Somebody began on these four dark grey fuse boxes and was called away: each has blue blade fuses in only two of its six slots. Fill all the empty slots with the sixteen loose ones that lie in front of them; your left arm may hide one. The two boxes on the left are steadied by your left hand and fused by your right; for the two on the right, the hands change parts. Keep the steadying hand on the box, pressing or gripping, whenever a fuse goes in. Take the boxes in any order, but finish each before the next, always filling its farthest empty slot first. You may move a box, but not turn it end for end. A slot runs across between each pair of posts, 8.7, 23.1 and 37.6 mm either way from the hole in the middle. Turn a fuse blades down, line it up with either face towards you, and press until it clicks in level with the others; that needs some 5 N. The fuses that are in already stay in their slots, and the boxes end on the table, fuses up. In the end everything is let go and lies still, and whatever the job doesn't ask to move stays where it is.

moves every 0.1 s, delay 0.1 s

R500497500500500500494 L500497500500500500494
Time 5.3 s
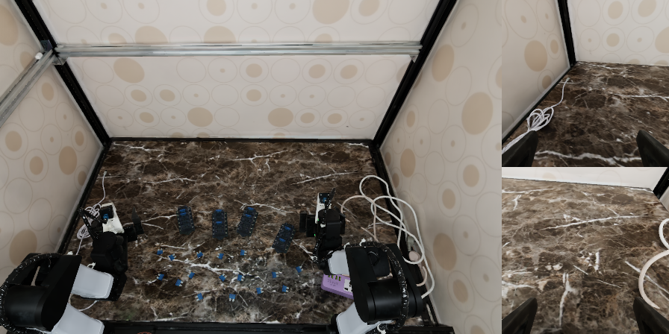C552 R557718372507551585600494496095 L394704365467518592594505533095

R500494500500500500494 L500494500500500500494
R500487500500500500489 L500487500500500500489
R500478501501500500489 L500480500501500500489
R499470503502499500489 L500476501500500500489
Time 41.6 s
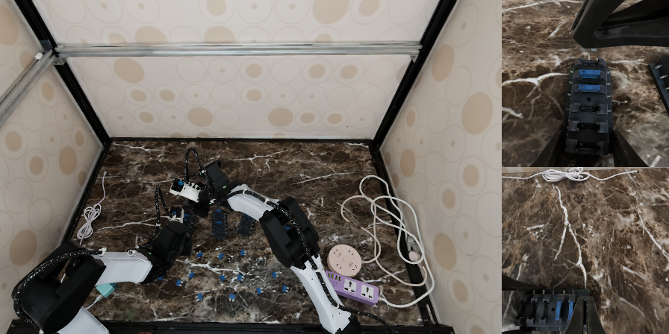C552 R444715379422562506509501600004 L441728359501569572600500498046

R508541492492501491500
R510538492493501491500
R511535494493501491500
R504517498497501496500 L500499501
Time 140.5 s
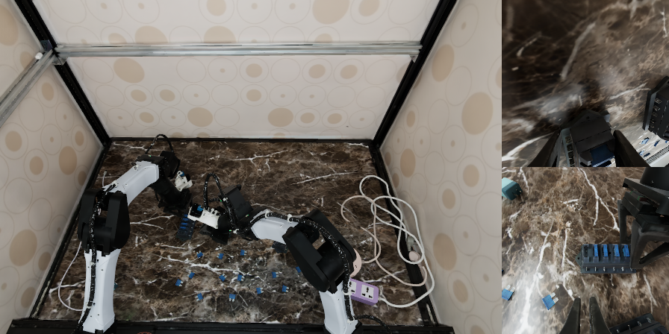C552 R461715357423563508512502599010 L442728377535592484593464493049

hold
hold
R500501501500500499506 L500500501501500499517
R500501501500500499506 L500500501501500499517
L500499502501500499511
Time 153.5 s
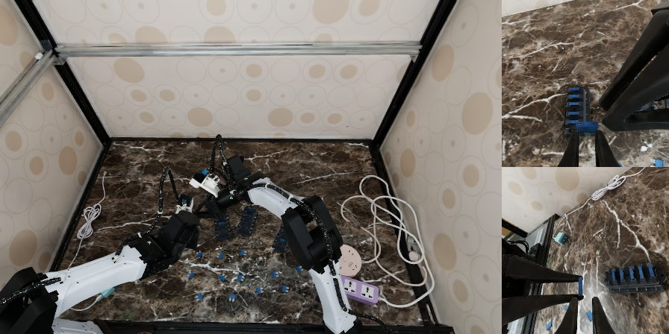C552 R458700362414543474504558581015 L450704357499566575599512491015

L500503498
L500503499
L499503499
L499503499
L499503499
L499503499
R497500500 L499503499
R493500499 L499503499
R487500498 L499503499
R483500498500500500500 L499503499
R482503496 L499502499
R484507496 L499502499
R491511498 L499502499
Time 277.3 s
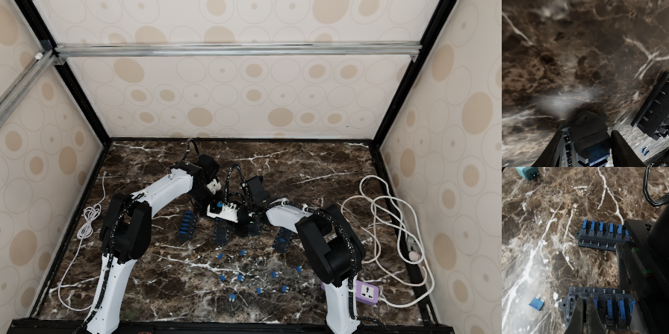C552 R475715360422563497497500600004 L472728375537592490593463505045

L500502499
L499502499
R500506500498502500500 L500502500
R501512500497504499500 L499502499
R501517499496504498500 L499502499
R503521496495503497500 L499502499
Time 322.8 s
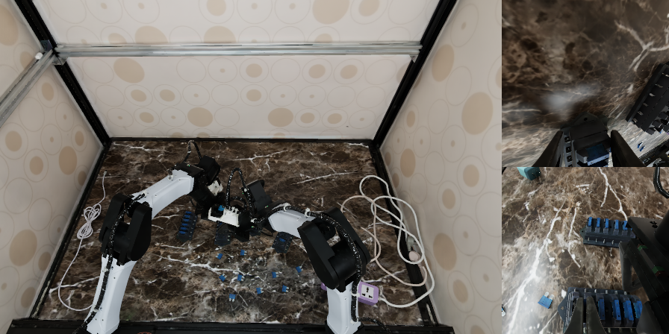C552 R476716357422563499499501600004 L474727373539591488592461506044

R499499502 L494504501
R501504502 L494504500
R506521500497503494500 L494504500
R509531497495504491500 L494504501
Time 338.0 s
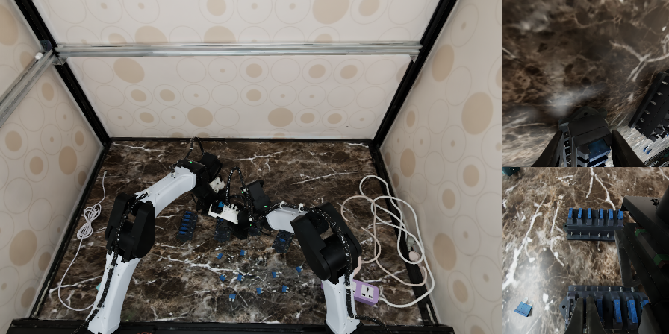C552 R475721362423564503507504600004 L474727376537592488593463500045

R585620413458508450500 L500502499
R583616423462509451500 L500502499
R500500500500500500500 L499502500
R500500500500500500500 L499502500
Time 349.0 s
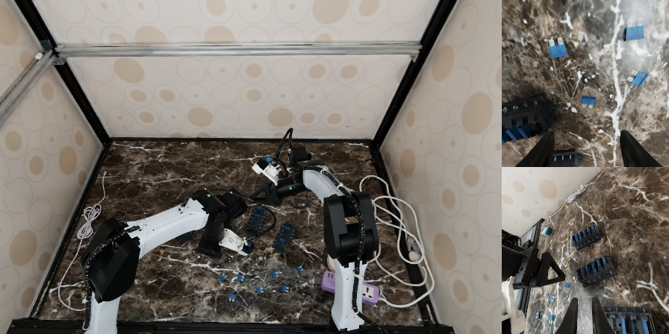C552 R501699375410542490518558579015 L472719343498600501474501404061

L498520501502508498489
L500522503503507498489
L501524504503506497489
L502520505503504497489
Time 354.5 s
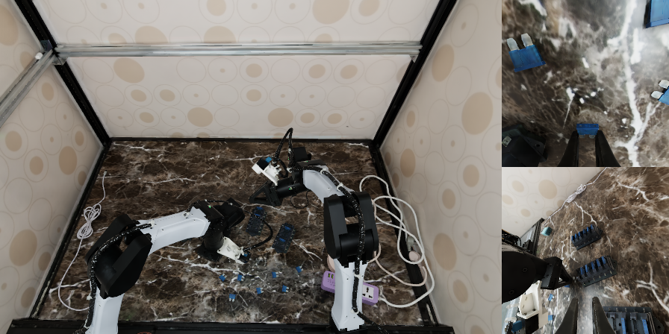C552 R501699375410542490518558579015 L471732344499600502466502406015

L497503496498500502495
L497501496498500501504
L497499496
L498494496
L497490496
L498486496499499501500
L498481497500498502500
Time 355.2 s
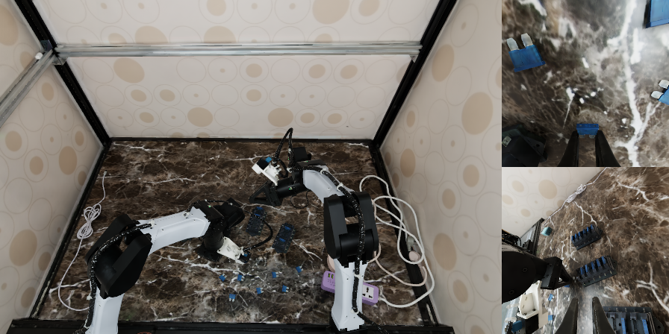C552 R501699375410542490518558579015 L470732343499600501466501406015

L501475502506490500500
L505470508512481499500
L509463518522466495500
L512455524531455491500
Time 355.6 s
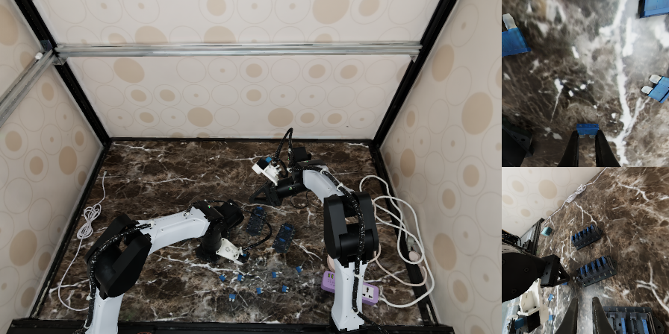C552 R501699375410542490518558579015 L468731342494600501475499403015

L517450530537445484500
L521447537542439478500
L522447541542435471500
L521447542543434465500
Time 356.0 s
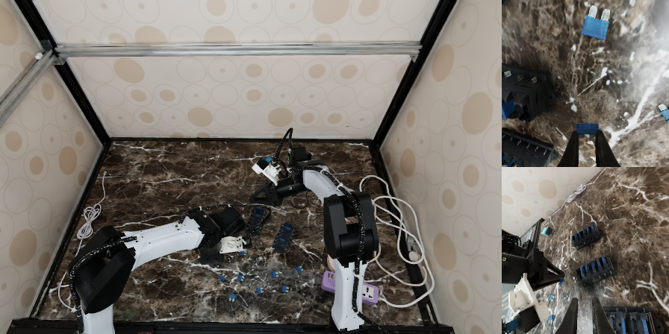C552 R501699375410542490518558579015 L469724343494597525521525406015

R497500498 L521444542542434458500
R494500496500498500500 L521440542543435452500
R481499486500494500500 L523439541540442451500
R469498478501490500500 L522439539538449451500
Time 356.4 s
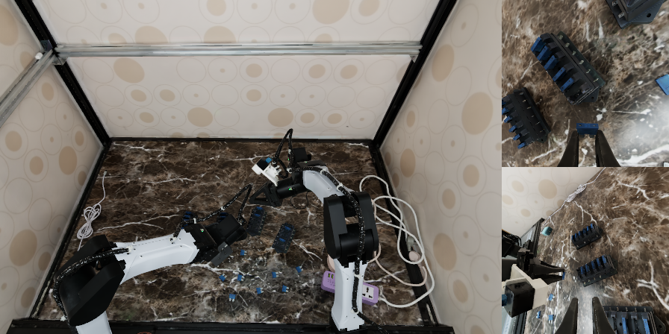C552 R501700375410542489518559579015 L471720349494586551574538445015

R459498471501487500500 L519444533531462460500
R457498469502486500500 L515448526525473468500
R470498478501490500500 L513452521520483477500
R482498487501494500500 L511456517516489483500
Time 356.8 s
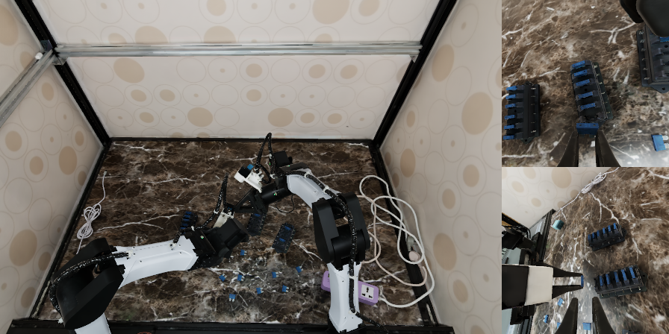C552 R488700366412542477507558581015 L473716354495576565595523480015

R493498496 L511458514514493486500
R498498501 L511460512513494488500
R499498502 L510460512513495489500
R499498502 L509464511512496491500
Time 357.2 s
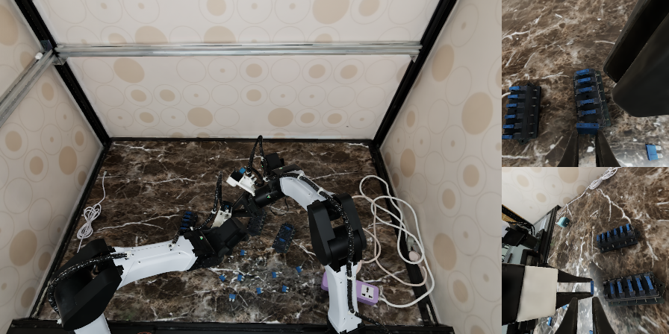C552 R485700363413542474504559581015 L474713355496573569597518486015

R500498502 L507474509508498494500
R500498502 L505486507505499497500
R500498502 L504494504
R499498502 L502498501
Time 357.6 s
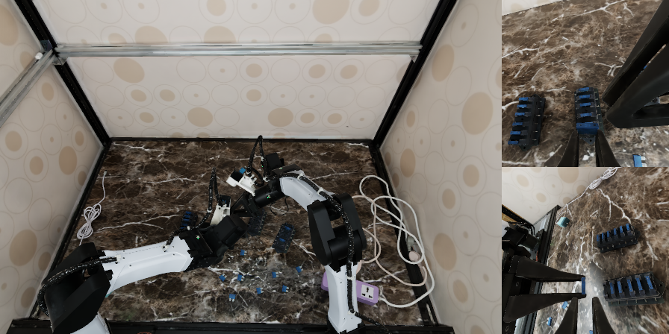C552 R485700363413542474504559581015 L476706358499566575599513491015

R499498502
L501501499
L501502499
hold
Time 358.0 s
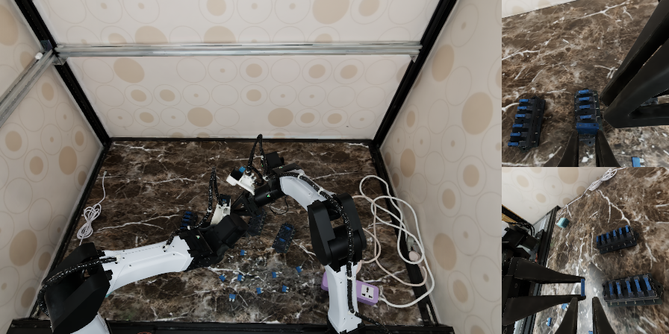C552 R484699364413543474504558581015 L476705358499566575599512491015

L501502499
L501502500
hold
L500502500
L500503499
L499503499
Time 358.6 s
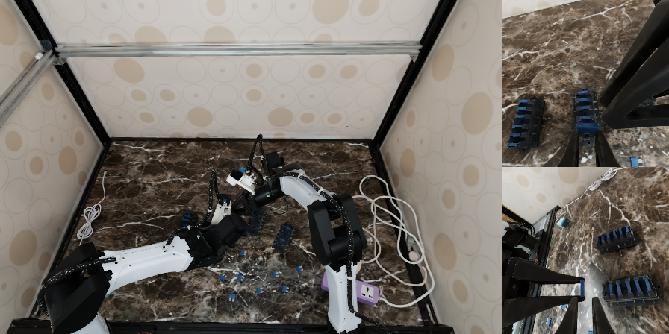C552 R485699364413543474504558582015 L476705358499565576599512491015

R497502499 L499503499
R493502498501500501500 L499503499
R488503497 L499503499
R483505494501501501500 L499503499
R483507492 L500503499
R486506492 L499503499
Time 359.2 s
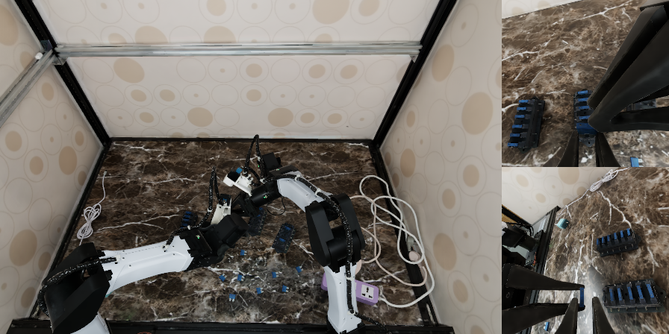C552 R481700363413542474503557582015 L476705358499565576599512491015

R492501497 L499503499
R496500497 L500502500
R498498496
R499497496
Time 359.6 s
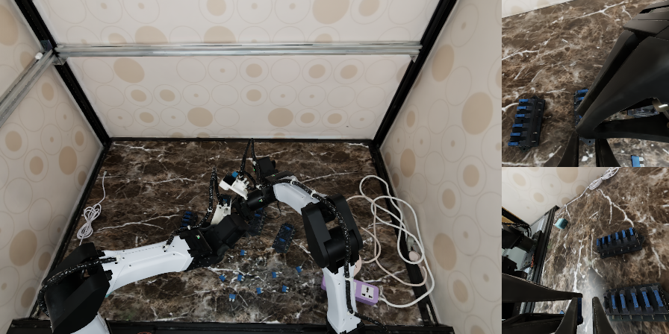C552 R479703362413542474504557582015 L476705358499566575599513490015

R499496496
R499496496
R499496496
R499495496
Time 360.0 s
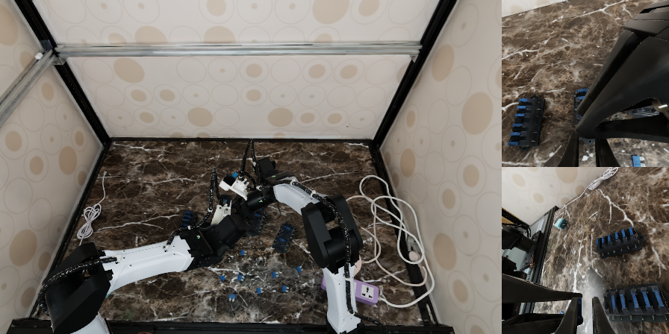C552 R479703362413542475504557582015 L476705358499566575599513490015

R499495496
R499496496
R500497497
R500499498
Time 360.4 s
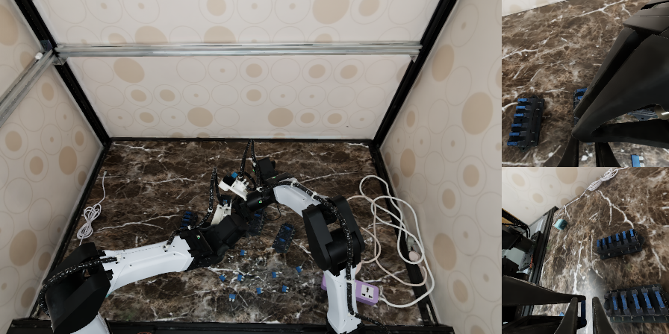C552 R479702362413543476505556583015 L476705358499566575599513490015

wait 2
R500500499499500500494
R500500499499500500494
R501500499499500500493
R501500499499500500494
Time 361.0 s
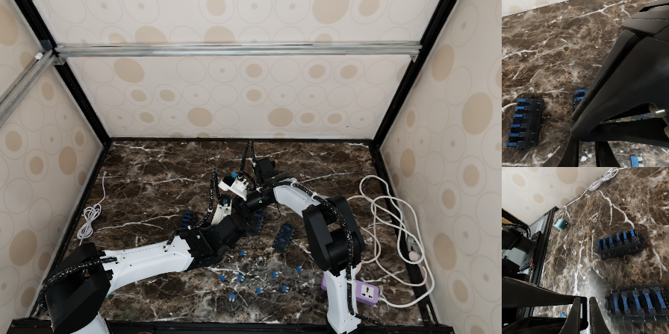C552 R478702361413543476505556582008 L477705358500566575599512490015

R501500499499500500495
R500499499
hold
hold
R500499500500500501504
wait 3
L499500500500499500540
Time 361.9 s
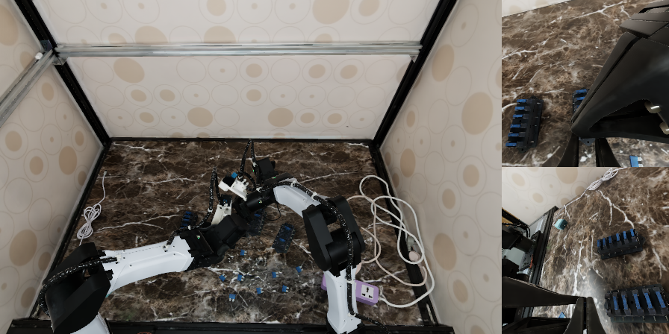C552 R478702361413543476505556583004 L477705358500566575599512490015

L499500500500499500540
L499501499499500500539
R500498502 L500501499499500500516
R500498502 L500501499499500500508
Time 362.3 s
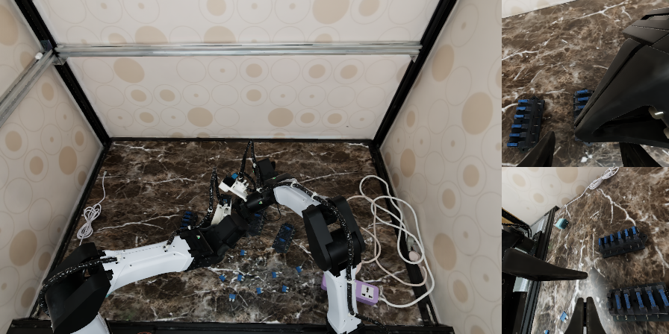C552 R479702361413542475505558581004 L476705358499566575599512490065

R500498502
R500499502
R500499502
R500497503 L499502496
R500496504 L499502493
R506495501504500500500 L494502491498500500500
R511493499506500499500 L489503488496501501500
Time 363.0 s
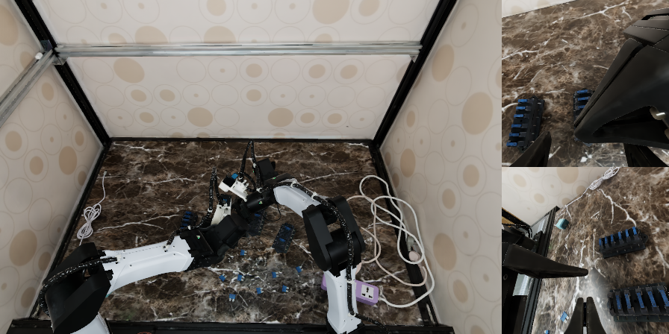C552 R479702361413542475505558581004 L476705358499566575599512491069

R526498489517499496500 L473502496490502502500
R540506481526499492500 L459496505484504501500
R529523484537500488500 L449493519476505498500
R513537492542501484500 L435494530471504501500
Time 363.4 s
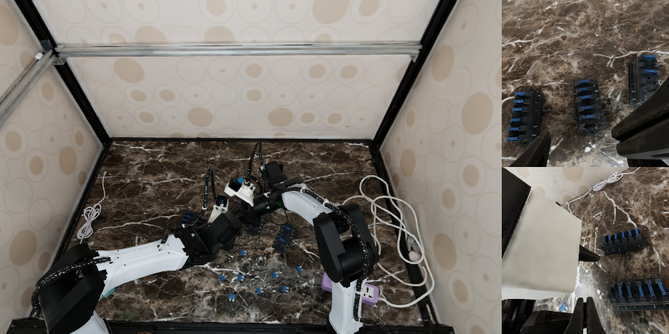C552 R484698356412544482502542591004 L475707356506574567598507483070

R495555500535502481500 L422502540467499506500
R485569504523505479500 L416509543466495508500
R482558507511503484500 L462509534467500496500
R485535522512504491500 L503517508463510489500
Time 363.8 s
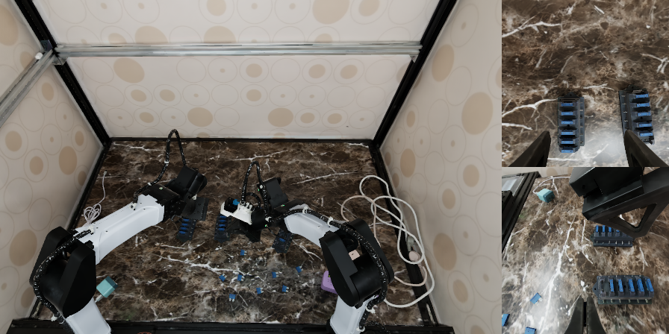C552 R482707352418557496502511599004 L450706373501590543600503491070

R492521526510506495500 L529525494461511483500
R495517525508505497500 L534526492460507480500
R495515520506504497500 L541525489463503478500
R496515518504504497500 L546522488466500477500
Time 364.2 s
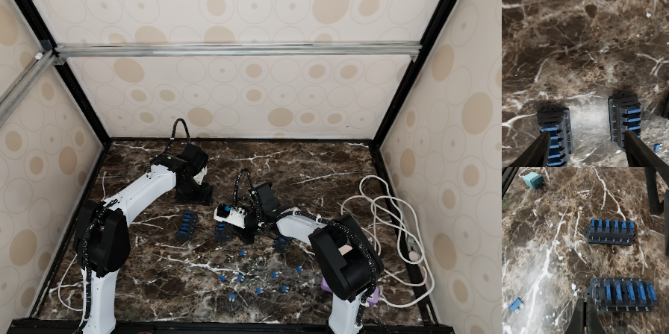C552 R480712354420560501504504600004 L457713381516598513598486487070

R497512516504504498500 L542518481472499481500
R497510515504504498500 L536513479478498484500
R497509514503503498500 L525508478485499489500
R498510513502503497500 L520505481490499492500
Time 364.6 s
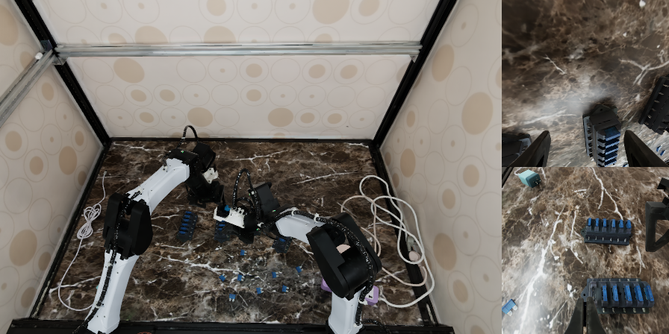C552 R479713355420560502504502600004 L467722382530595493595470494070

R498511512502503497500 L518506485493500494500
R498509511502503498500 L517511485494501495500
R498504508502502499500 L515513486494501495500
R498499505 L513515487494501496500
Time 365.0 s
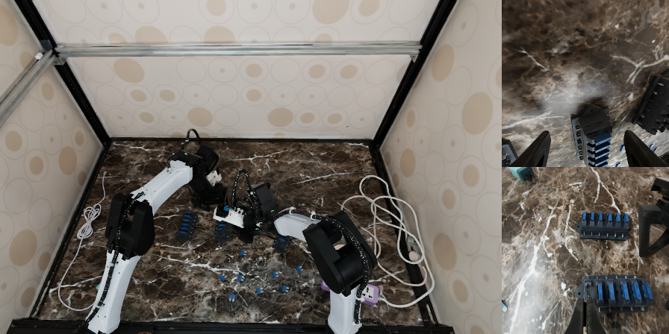C552 R479716357422562504506501600004 L470724380533594491594467495070

R498497503 L512512488494500496500
R499498500 L510510489495500496500
L509508488495501496500
L508505489495501496500
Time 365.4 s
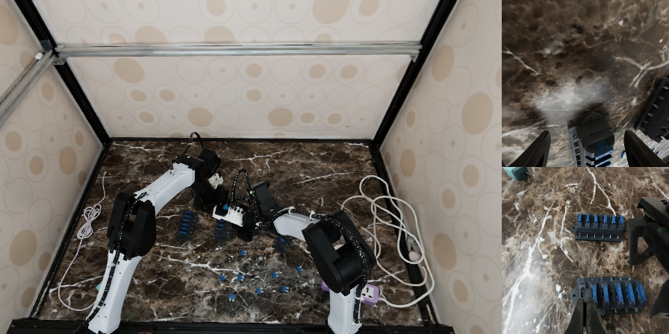C552 R479715359422562506507500600004 L471727379533594490594467496070

L508502490495501496500
L508501490495501496500
L508501489495501496500
L507502490495501497500
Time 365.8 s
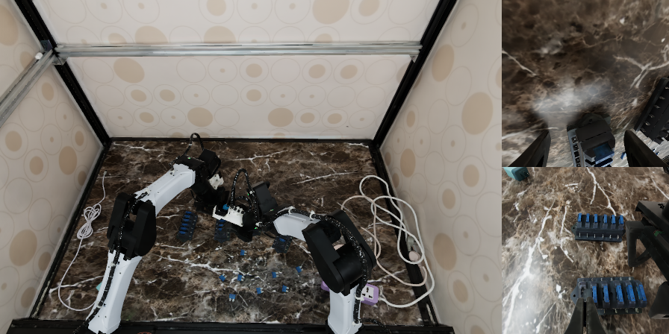C552 R479715359422562506507500600004 L472727379534593490594465496070

L504503491496501498500
L501502494497501500500
L499502496
L498501498
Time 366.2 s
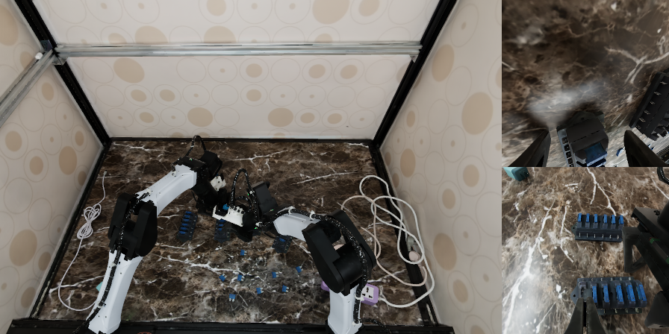C552 R479715359422562506507500600004 L474727377536592487593463496070

hold
L499498501
L499498500
L500498501
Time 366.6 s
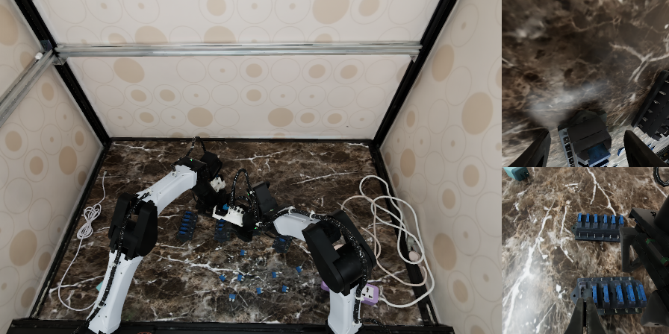C552 R479715359422562506507500600004 L473728376536592485593463497070

L500498502
L501498503
L501498503
L500499503
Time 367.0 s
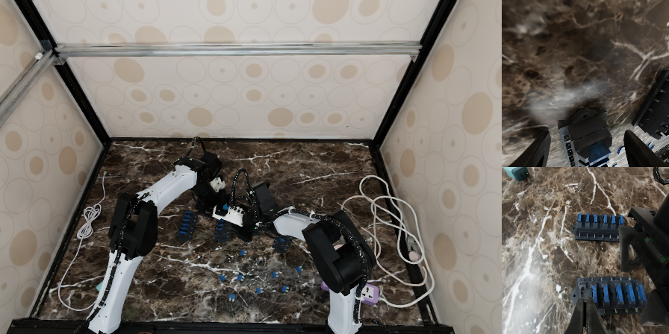C552 R479715359422562506507500600004 L473728376536592485593464497070

hold
hold
hold
L499502501501499500494
L499504500501498500494
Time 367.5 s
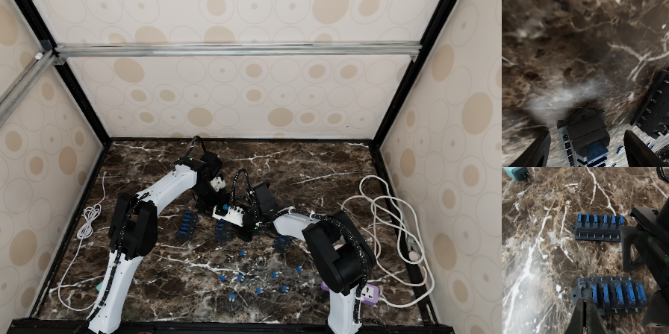C552 R479715359422562506507500600004 L474727377536592486593463497069

R499500499 L499506500501497500489
R498501500 L499506499500496500489
R496501500 L499503499500497500489
R494501501500499500500 L499502499500498500489
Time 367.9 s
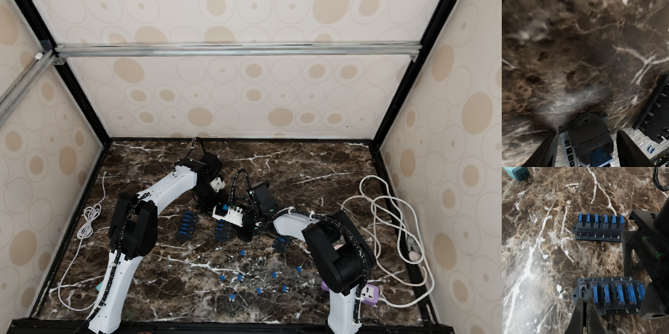C552 R479716358422562506507500600004 L473729377536592486593464498054

R492502502500498500500 L499502498500498500489
R491502504 L499501498500498500489
R490502506500498500500 L499501498500498500494
R490503506 L499501498500499500494
